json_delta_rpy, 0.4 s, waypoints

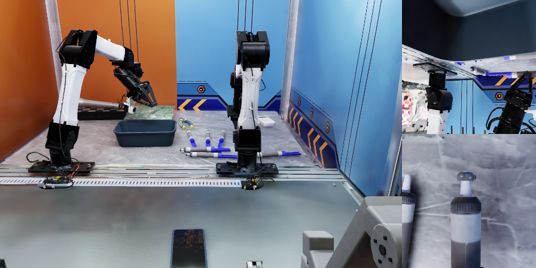R 320 -308 57, 40 -1 -92, 2 -100 1, 18. L 290 44 162, -32 -71 -63, 92 -40 -2, 24. Camera -976 -165 491, 94 1 -34, 1 -100 0

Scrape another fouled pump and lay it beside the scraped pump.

{"right": {"position": {"x": -4.3, "y": 13.9, "z": 71.9}, "rotation": {"roll": 0.7, "pitch": -2.2, "yaw": 8.8}, "grip": 0.00}, "left": {"position": {"x": -0.3, "y": 0.1, "z": 0.0}, "rotation": {"roll": 0.0, "pitch": 0.1, "yaw": 0.0}, "grip": 0.00}}
